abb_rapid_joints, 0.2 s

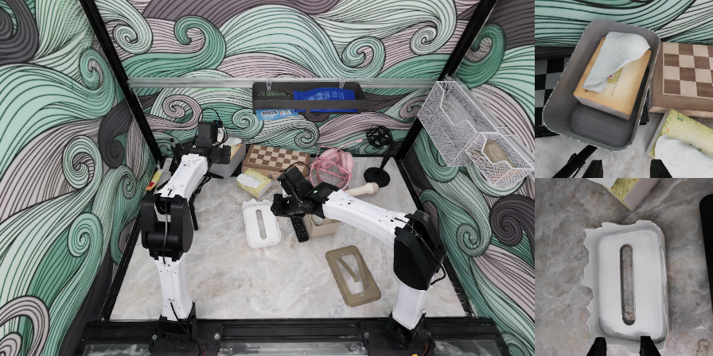R joints 44 108 86 -34 -1 42, 352 36 150, 41 41 -81, 13 -91 -40, 24. L joints -6 117 104 -30 1 1, 567 237 203, 73 -10 -67, -13 -99 0, 32. Camera -137 75 878, 65 -1 -76, -1 -100 0
T_ROB_R: MoveAbsJ [43.6,107.7,86.4,-33.6,-1.2,41.8], vmax, fine, tool0;
T_ROB_R: g_MoveTo 24.1;
T_ROB_L: MoveAbsJ [-6.5,117.1,104.2,-29.5,1.1,0.6], vmax, fine, tool0;
T_ROB_L: g_MoveTo 32.2;

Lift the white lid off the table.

T_ROB_R: MoveAbsJ [47.7,119.0,102.3,-55.2,13.0,36.9], vmax, fine, tool0;
T_ROB_R: g_MoveTo 24.0;
T_ROB_L: MoveAbsJ [-6.4,117.3,104.5,-29.5,1.2,0.7], vmax, fine, tool0;
T_ROB_L: g_MoveTo 33.3;
